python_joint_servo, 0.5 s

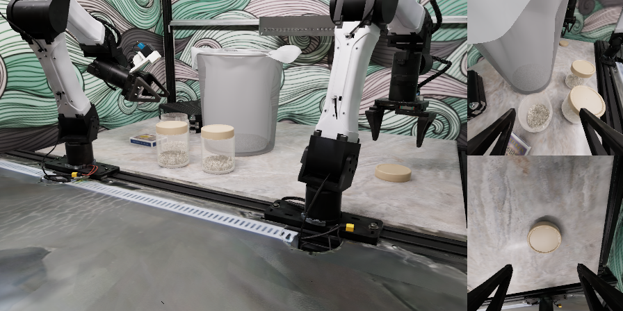R joints -13 106 84 -70 1 0, 323 -384 95, -3 -1 -100, -24 -97 2, 93. L joints 20 66 40 -55 65 79, 222 222 164, 37 -83 -42, -91 -41 1, 92. Camera -626 -463 324, 84 45 -30, 47 -88 0
right.servo_j([-0.234, 1.855, 1.458, -1.221, 0.015, 0.008])
right.gripper.move(0.093)
left.servo_j([0.350, 1.147, 0.700, -0.966, 1.131, 1.385])
left.gripper.move(0.092)

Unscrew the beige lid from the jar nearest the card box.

right.servo_j([-0.234, 1.831, 1.458, -1.224, 0.015, 0.008])
right.gripper.move(0.094)
left.servo_j([-0.267, 1.055, 0.964, -1.280, 0.405, 0.734])
left.gripper.move(0.094)
